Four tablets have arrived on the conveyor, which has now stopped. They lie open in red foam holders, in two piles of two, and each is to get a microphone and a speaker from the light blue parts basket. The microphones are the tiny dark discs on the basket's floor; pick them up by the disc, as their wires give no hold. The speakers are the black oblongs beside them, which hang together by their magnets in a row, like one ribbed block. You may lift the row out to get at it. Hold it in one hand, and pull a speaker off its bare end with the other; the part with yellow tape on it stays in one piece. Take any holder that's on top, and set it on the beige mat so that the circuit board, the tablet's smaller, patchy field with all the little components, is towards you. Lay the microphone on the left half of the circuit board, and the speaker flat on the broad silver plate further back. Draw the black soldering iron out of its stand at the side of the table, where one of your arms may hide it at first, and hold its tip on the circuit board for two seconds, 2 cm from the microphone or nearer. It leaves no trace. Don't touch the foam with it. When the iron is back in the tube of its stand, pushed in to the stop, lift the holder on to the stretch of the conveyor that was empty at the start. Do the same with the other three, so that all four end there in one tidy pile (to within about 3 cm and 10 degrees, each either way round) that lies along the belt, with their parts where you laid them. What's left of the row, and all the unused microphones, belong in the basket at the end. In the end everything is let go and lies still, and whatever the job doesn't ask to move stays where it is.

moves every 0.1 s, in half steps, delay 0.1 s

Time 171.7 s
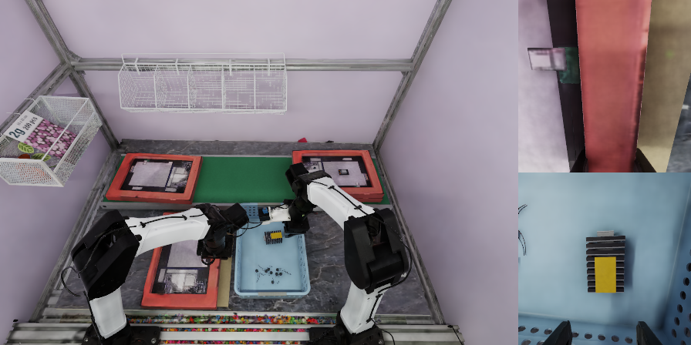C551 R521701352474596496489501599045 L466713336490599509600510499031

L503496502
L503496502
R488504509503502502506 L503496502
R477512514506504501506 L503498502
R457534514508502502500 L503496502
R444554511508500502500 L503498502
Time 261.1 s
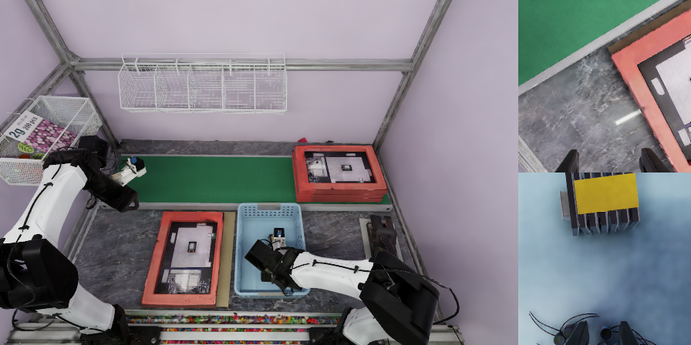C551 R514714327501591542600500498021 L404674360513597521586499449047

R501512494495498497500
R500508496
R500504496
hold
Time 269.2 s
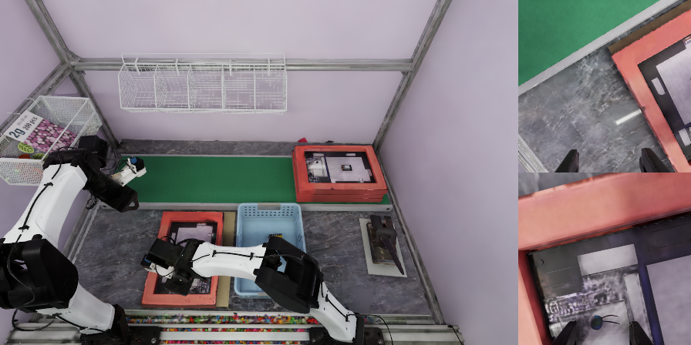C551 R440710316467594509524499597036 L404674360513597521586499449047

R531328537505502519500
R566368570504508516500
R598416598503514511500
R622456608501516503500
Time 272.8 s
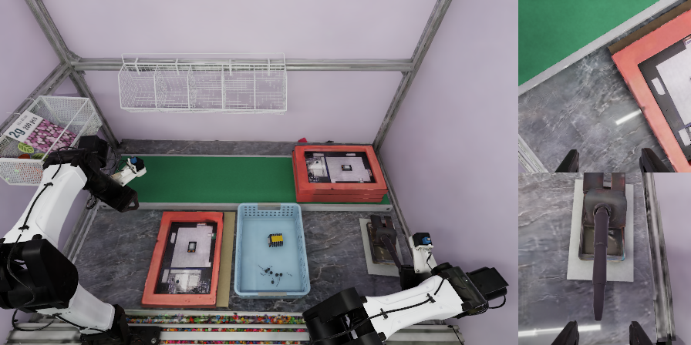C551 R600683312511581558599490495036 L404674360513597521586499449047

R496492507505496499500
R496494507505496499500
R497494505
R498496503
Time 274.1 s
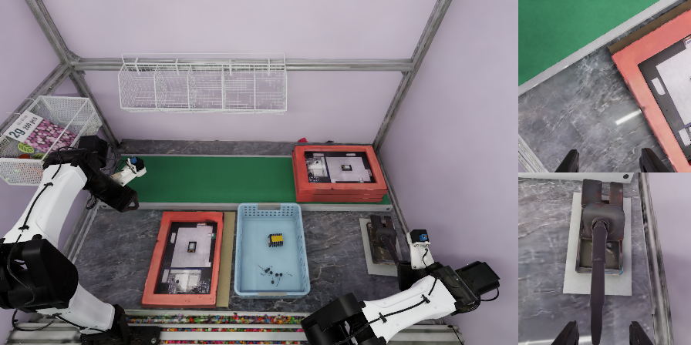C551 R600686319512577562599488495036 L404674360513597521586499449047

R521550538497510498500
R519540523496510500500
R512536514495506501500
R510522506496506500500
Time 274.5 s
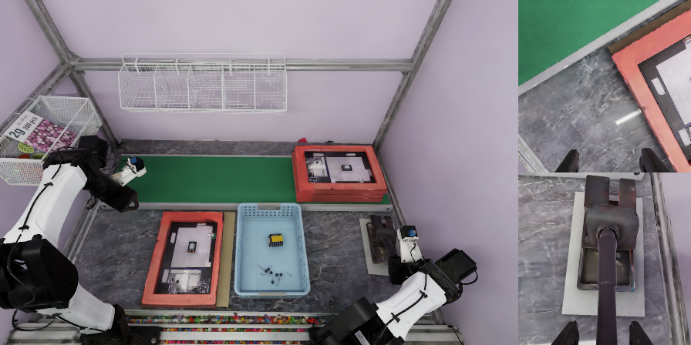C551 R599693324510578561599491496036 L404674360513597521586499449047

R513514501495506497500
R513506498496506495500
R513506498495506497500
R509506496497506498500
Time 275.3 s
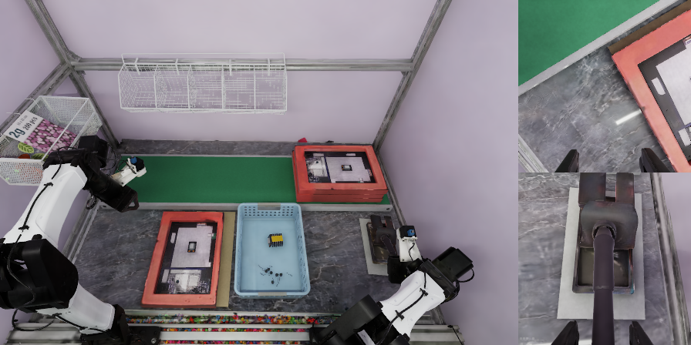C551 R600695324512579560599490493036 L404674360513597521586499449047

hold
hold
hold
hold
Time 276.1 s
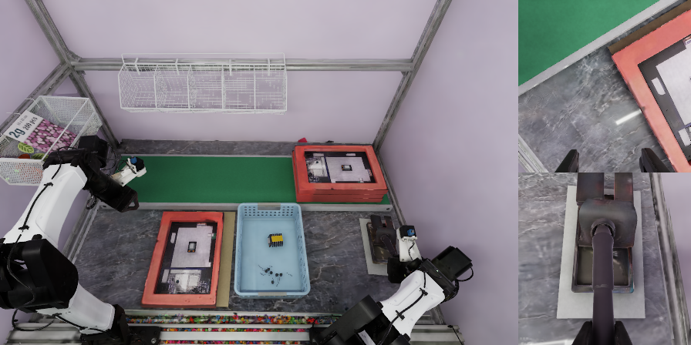C551 R600695324513580559599490493014 L404674360513597521586499449047

R498500499501500498487
R498500499501498498487
hold
hold
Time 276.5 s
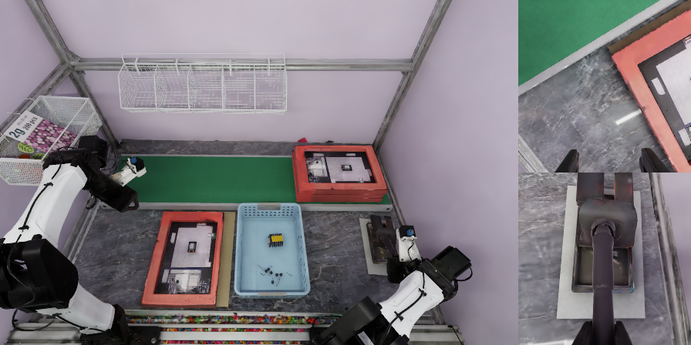C551 R600695324513579559599489493014 L404674360513597521586499449047

hold
R489496487499496502490
R479494473497492505490
R474486461499490506490
R473480456499490506490
R474474454499490506490
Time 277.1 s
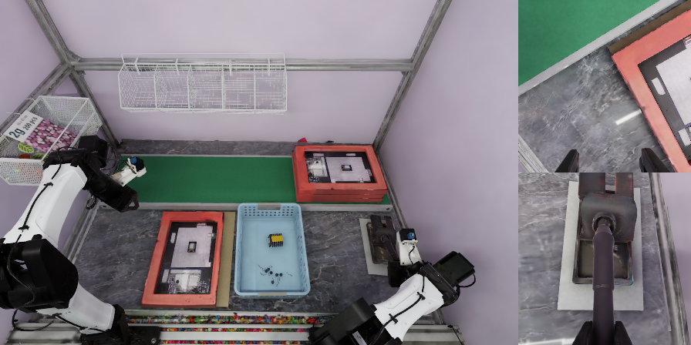C551 R599694320513580559599489494013 L404674360513597521586499449047

R475470457500490504490
R476470458501490505490
R475470460501490505490
R474468461503490507490
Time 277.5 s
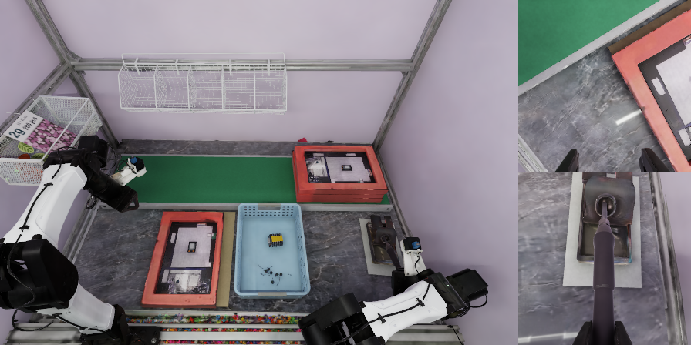C551 R599691312512580559599489494013 L404674360513597521586499449047

R473466460502492508490
R477448465501498510490
R480428472501504514490
R475408511495496516490
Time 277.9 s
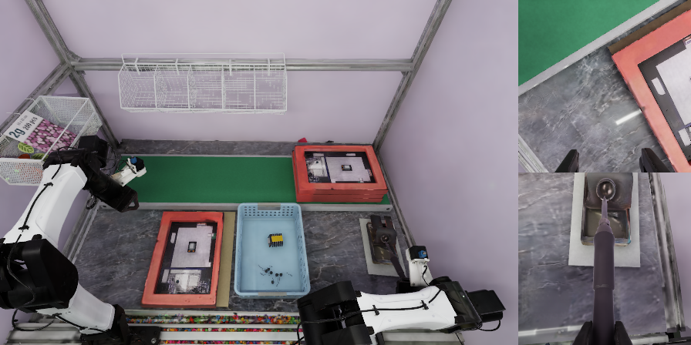C551 R598685305512581557599491492013 L404674360513597521586499449047

R466402545490488517490
R441422591481468519490
R427444610475460522490
R408466611471460522490
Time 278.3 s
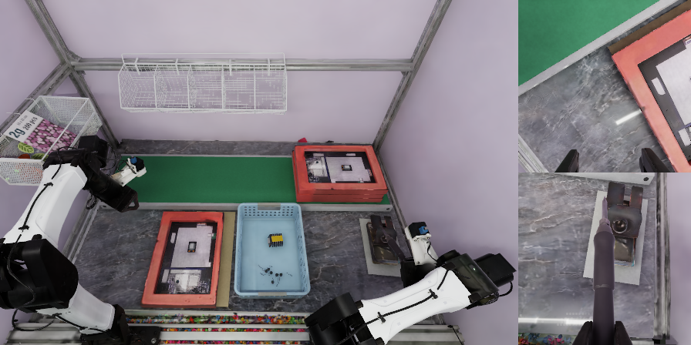C551 R590671319497584554599494516013 L404674360513597521586499449047

R402472602469464516490
R389474588473468507490
R378470579478470501490
R370474565480472498490
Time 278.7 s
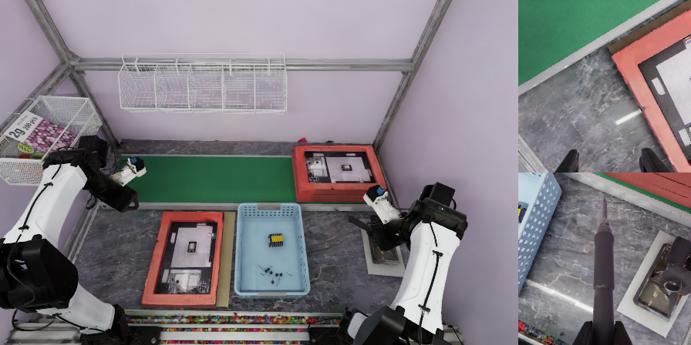C551 R570668337478590537589503546013 L404674360513597521586499449047

R365476554481474496490
R362478536485478493490
R357478524488478493490
R356480507491480492490
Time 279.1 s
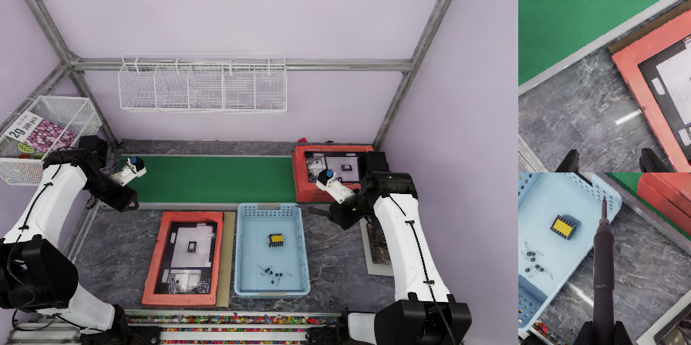C551 R547665344472593525577506563013 L404674360513597521586499449047

R356482500493482491490
R355484485496482491490
R357484475498482492490
R361482459500484493490
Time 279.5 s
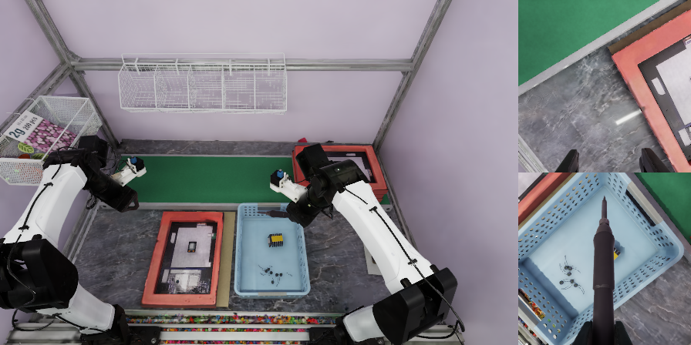C551 R516664341472595516561505579013 L404674360513597521586499449047

R367484446501484494490
R374484429503486495490
R381486419505486496490
R381486415507486497490
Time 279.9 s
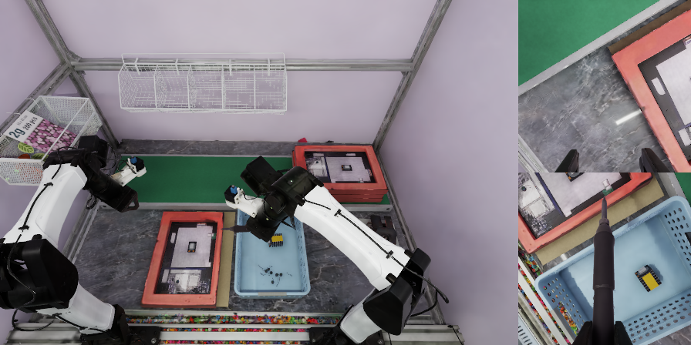C551 R493662328471595512547503588013 L404674360513597521586499449047

R378484415507486500490
R371482420511484509490
R368480425515484518490
R401542459511490516490
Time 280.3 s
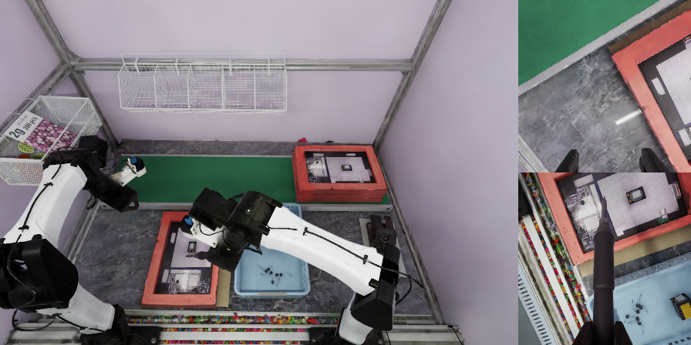C551 R472662310468594509531501595013 L404674360513597521586499449047

R432602492508498510490
R478622513502504497490
R503596514501506491490
R492536516504506500490
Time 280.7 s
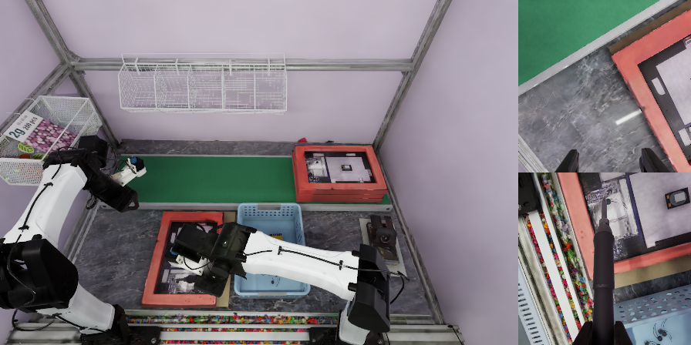C551 R469680305472596507528501596013 L404674360513597521586499449047

R489508519504506505490
R489498519504506505490
R492498516503504502490
R495498516
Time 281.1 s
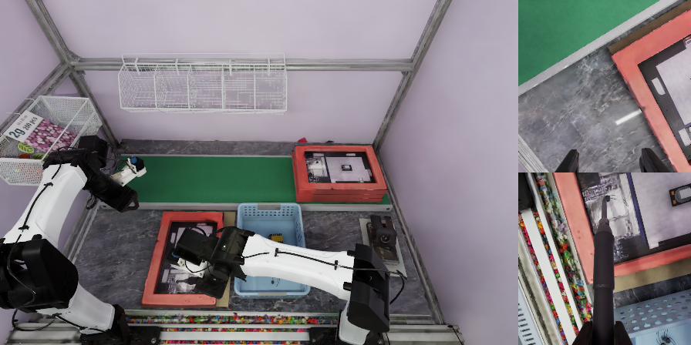C551 R468681306471595508528501596013 L404674360513597521586499449047

R496500514
R495498513
R495498509
R494496506
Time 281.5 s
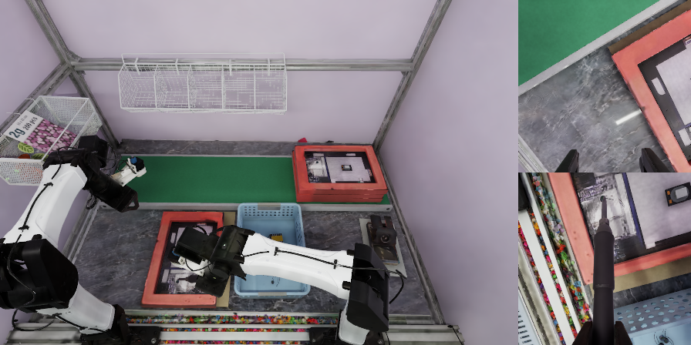C551 R468682307472596508529500596013 L404674360513597521586499449047

R493494503
R495492504
R497496501
hold
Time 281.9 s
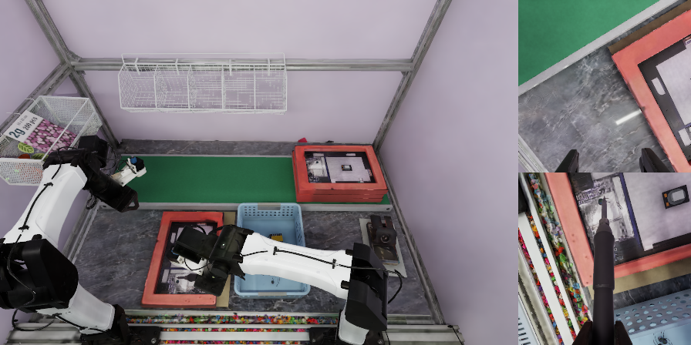C551 R467681308471595509530500596013 L404674360513597521586499449047

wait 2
R502508501
R503516502499500495490
R506520501497500493490
R510524499498500492490
R514522497498500492490
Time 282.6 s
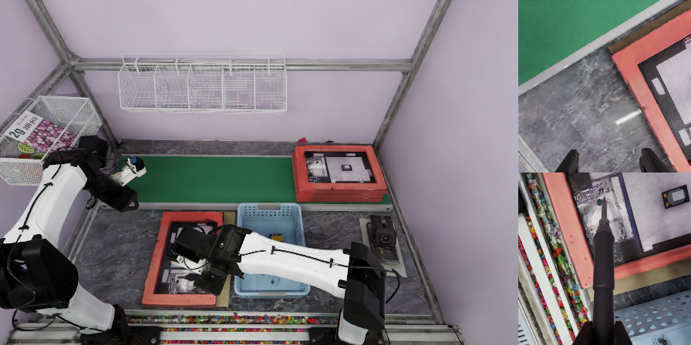C551 R467682308472596509530500595013 L404674360513597521586499449047

R517522494498498492490
R519524492496500491490
R521528492496498491490
R519524492496498491490
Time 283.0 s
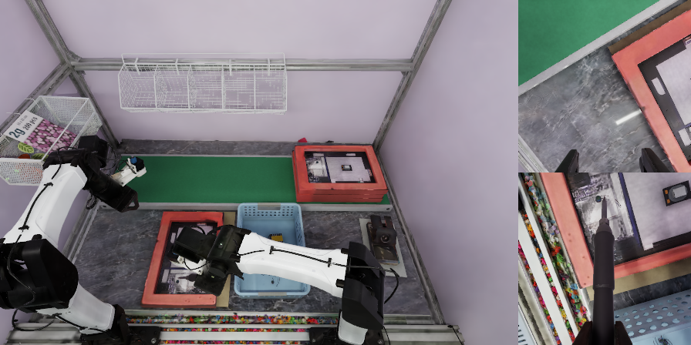C551 R468683308473596509530500595013 L404674360513597521586499449047

R517522494498498492490
R515518495497498493490
R515516495497500493490
R515516495497500493490
R513516494497498493490
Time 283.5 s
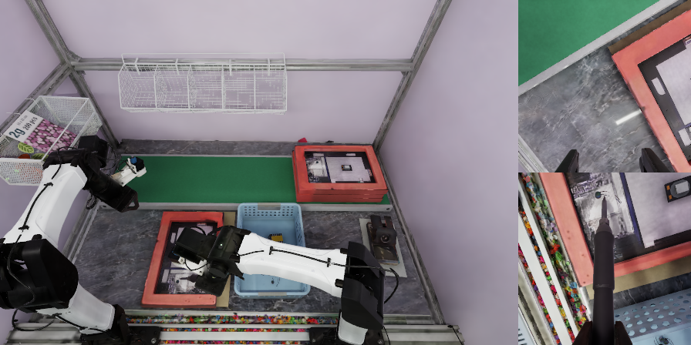C551 R468684308474596509530500595013 L404674360513597521586499449047

R513514494499498495490
R512512496
R510512495
R510512495499500495490
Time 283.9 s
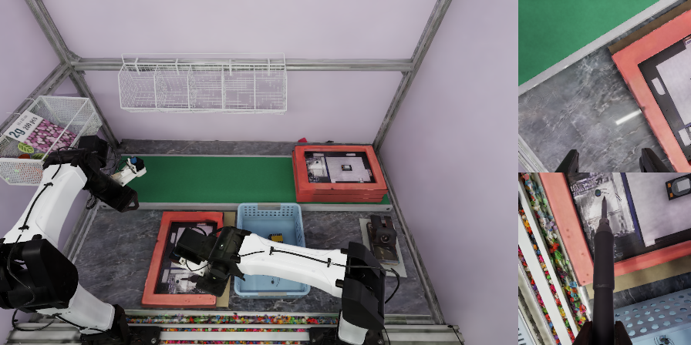C551 R468684308474596509530500595013 L404674360513597521586499449047

R510512495499500495490
R510512495497500493490
R510510495497498493490
R510510495497498493490
R510510495497500493490
R509510496499500495490
R508510495
R507510497
R507510497
R507510497
R507510497
R507508497
R507508497
R507510497
R507508497
R507508497
R507508497
R507508497
R515482490497498493490
R525456485495498492490
R537408480495496492490
R542364481
R528328496502498508490
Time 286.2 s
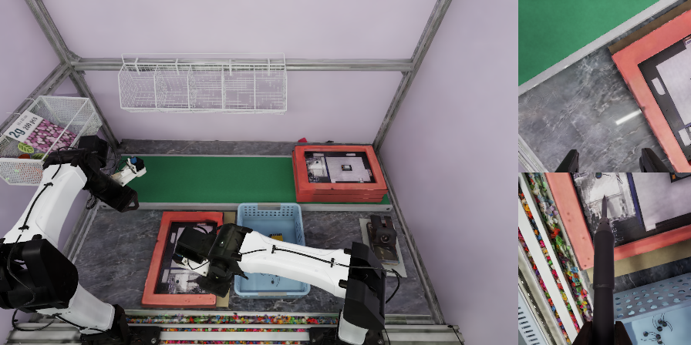C551 R473677306481598506530500595013 L404674360513597521586499449047

R523316509502498515490
R548366545503504518490
R574424579503510518490
R606476596501514510490
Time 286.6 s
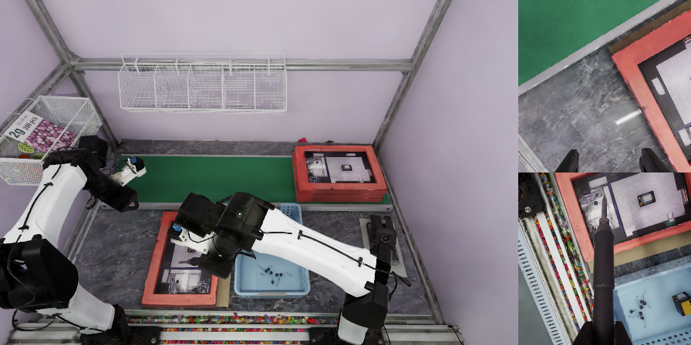C551 R476656312473596509533501594013 L404674360513597521586499449047

R614478594502514513490
R608468588506512517490
R606466584508512519490
R611470576509514520490
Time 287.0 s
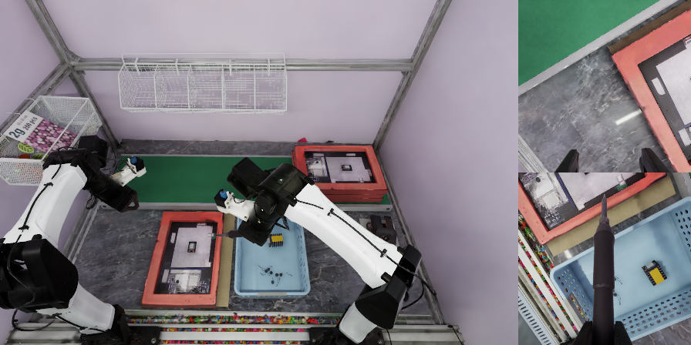C551 R500658332476597510550503587013 L404674360513597521586499449047

R615474569510514518490
R624476551515516518490
R626474538518516520490
R631476523521516520490
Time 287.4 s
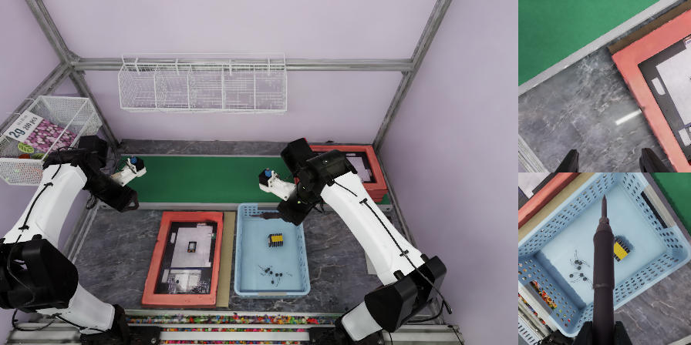C551 R525660342476596513564506576013 L404674360513597521586499449047

R630476520525516517490
R628478509528516515490
R628482500530518513490
R627484483533520511490
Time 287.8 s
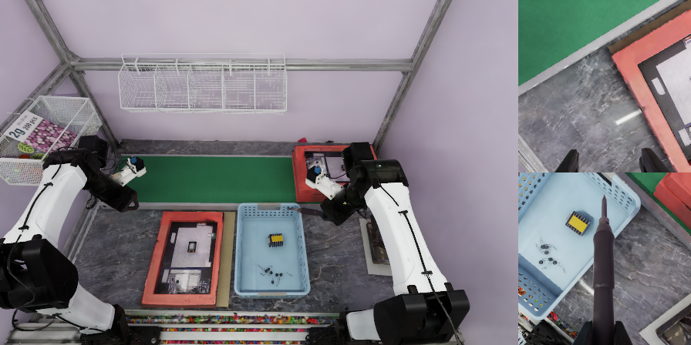C551 R548662342475595520577506564013 L404674360513597521586499449047

R624484472535522507490
R619488457538522502490
R615488448541522497490
R607492434544526489490
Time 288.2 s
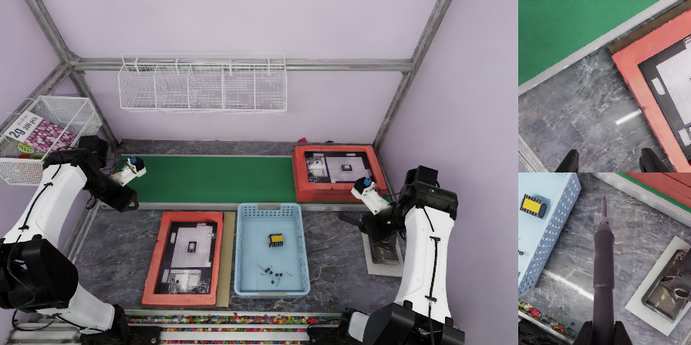C551 R573665334479592533590505544013 L404674360513597521586499449047

R601494425545528483490
R592498413546532474490
R591500406545536464490
R577522422536532463490
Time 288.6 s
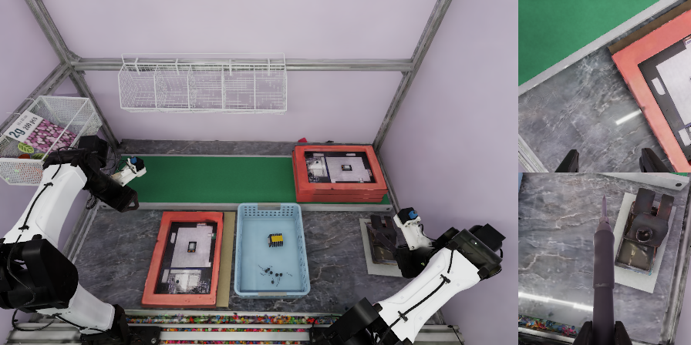C551 R593671313499586551599495510013 L404674360513597521586499449047

R565542441528526465490
R539546481519510476490
R527538502515504483490
R520514521512498484490
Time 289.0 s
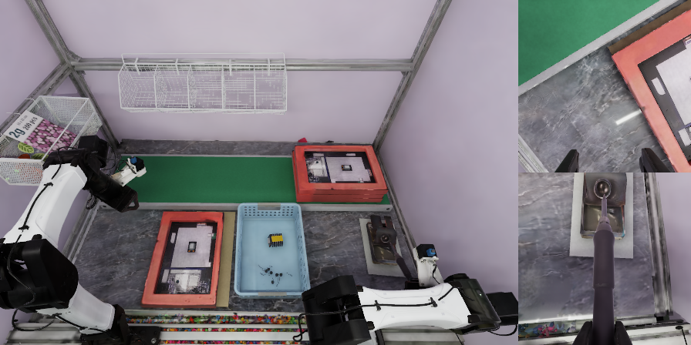C551 R599684303512583554599491493013 L404674360513597521586499449047

R517502526512498484490
R509500528510498492490
R501506526507498500490
R504498521507498500490
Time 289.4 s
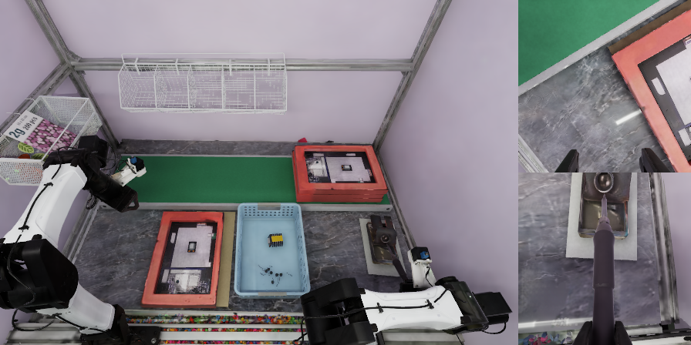C551 R598688304511583555599490495013 L404674360513597521586499449047

R507490516507500497490
R511482513507500492490
R509480512508500491490
R507480511508500491490
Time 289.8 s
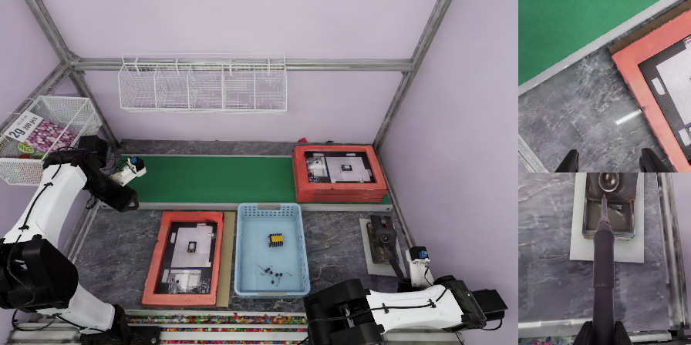C551 R598690305508583555600494495013 L404674360513597521586499449047

R507480511508500491490
R507482511507500492490
R505486510506498494490
R505488508507498497490
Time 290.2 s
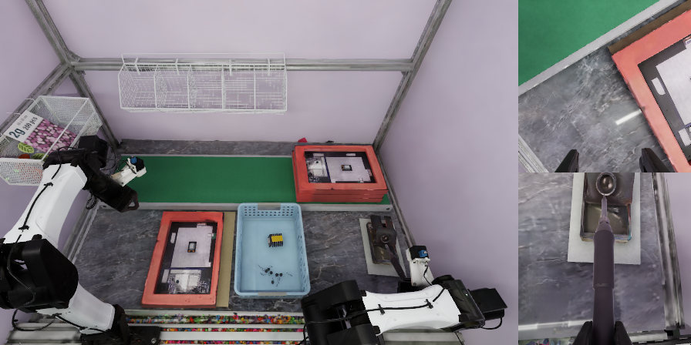C551 R598689306510582556599491494013 L404674360513597521586499449047

R504490505
R503492502
R503494502
R504494500
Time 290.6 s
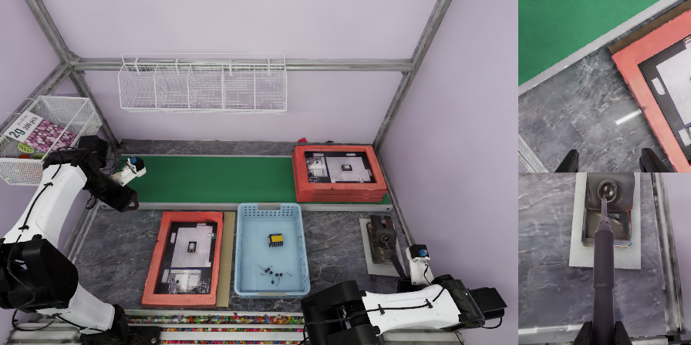C551 R598688307510581558600492495013 L404674360513597521586499449047

R503496499
R503498499
hold
hold
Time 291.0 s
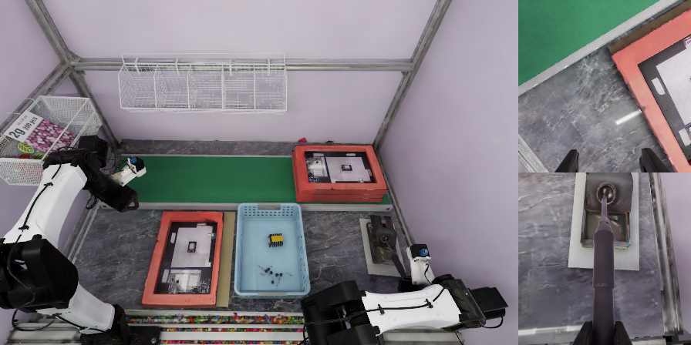C551 R599687307511581558599490495013 L404674360513597521586499449047

R506502501498502499490
R511504504
R511506509
R507508511
R503510511
R498514508
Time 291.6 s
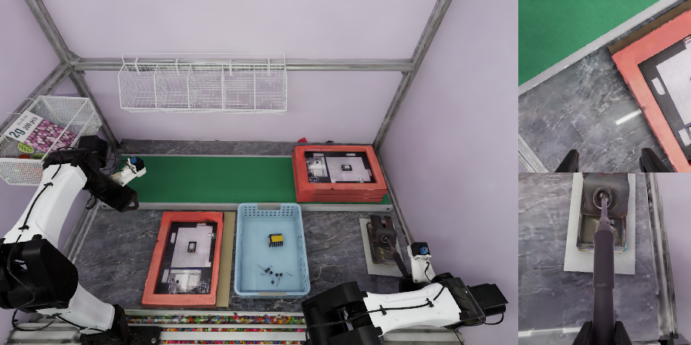C551 R600687309511580558599489496013 L404674360513597521586500449047

R497514505
R498514503
R497512501
R497512501
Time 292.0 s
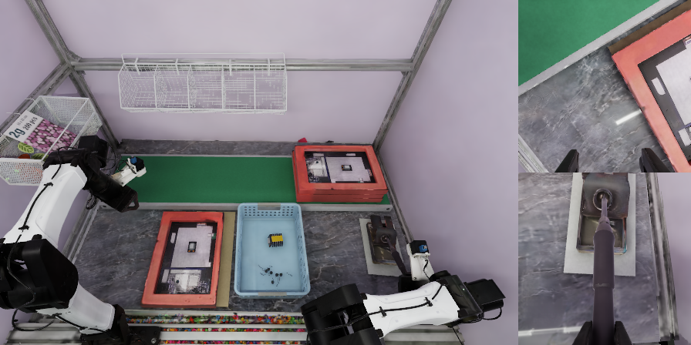C551 R600687310512581558599489495013 L404674360513597521586500449047

R497512501
R498512499
R498510499
R499508497
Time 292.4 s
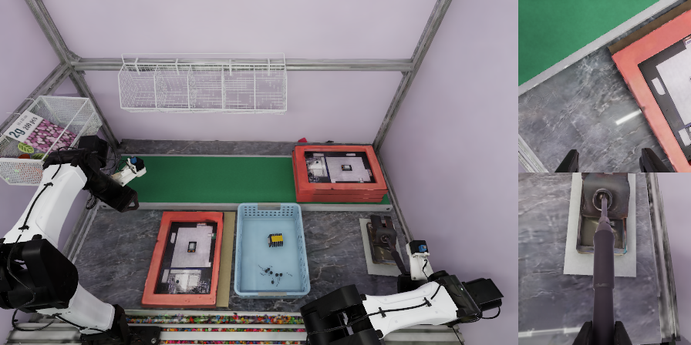C551 R600688310512581558599489494013 L404674360513597521586500449047

R499506497
R498504496
R498504496
R498504496
R499504497
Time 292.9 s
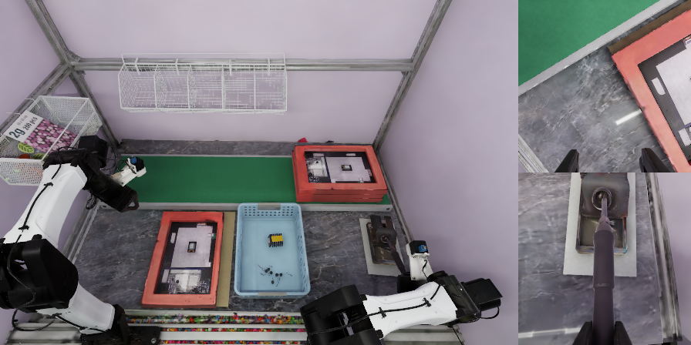C551 R600689310512581558599490494013 L404674360513597521586500449047

hold
hold
hold
R507502511500502500490
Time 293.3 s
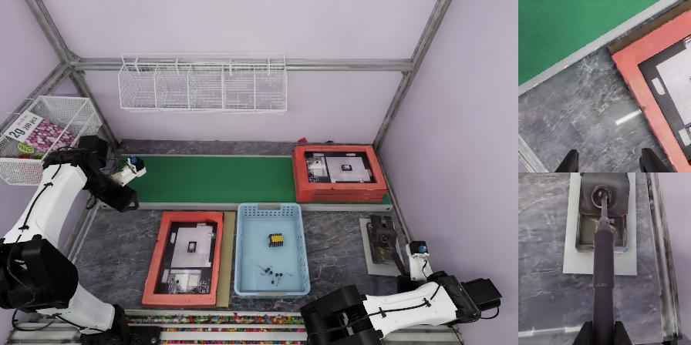C551 R600689310512581557599490494013 L404674360513597521586500449047

R517506522498508499490
R519510535499508497490
R520512540501510498490
R518512544501510498490
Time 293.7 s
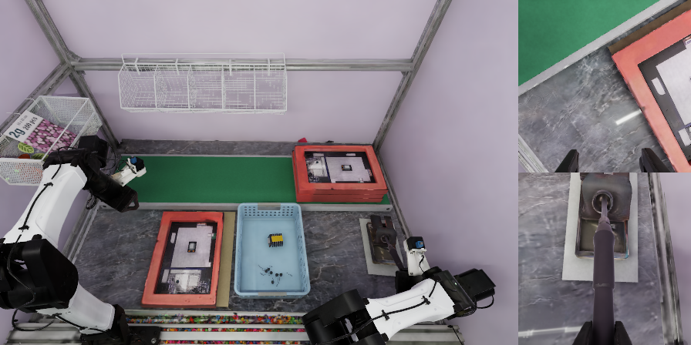C551 R600691314512582556599490494013 L404674360513597521586500449047

R517510545501508498490
R517510543501506498490
R516510540
R515510530502504497490
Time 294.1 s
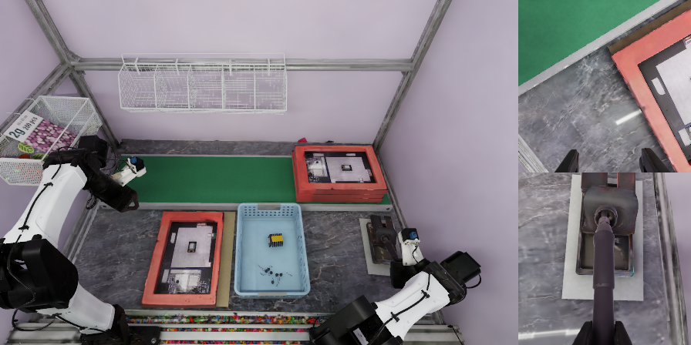C551 R600693321511582556599491494013 L404674360513597521586500449047

R512508523502502497490
R507508516
R503506514500500500490
R504504509
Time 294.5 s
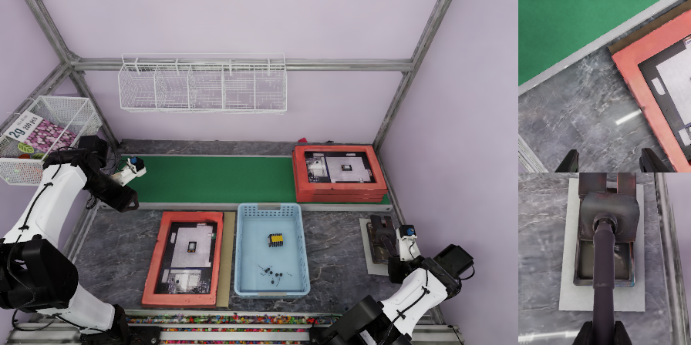C551 R600694323511582556599490494013 L404674360513597521586500449047

R503502507
R502500504
R502500504
R502500504
R502500504
R502500504
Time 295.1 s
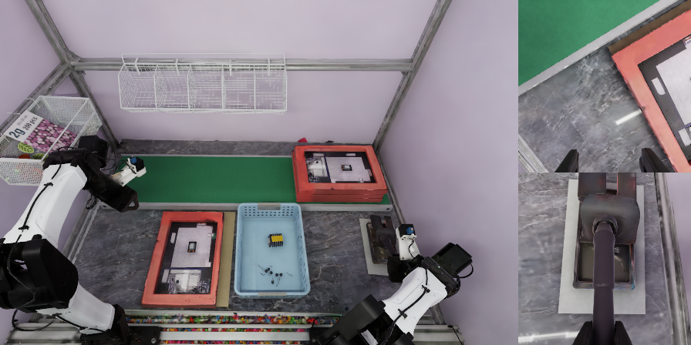C551 R600695324511582556599490494013 L404674360513597521586500449047

hold
hold
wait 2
R501498498500498500530
R499496497498498499530
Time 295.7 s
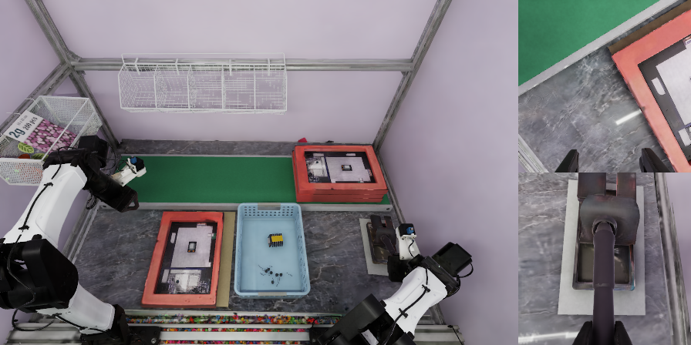C551 R600695324511582556599490494019 L404674360513597521586500449047

R495486490498496499522
R490476482498496499500
R485452467500496500500
R482434456
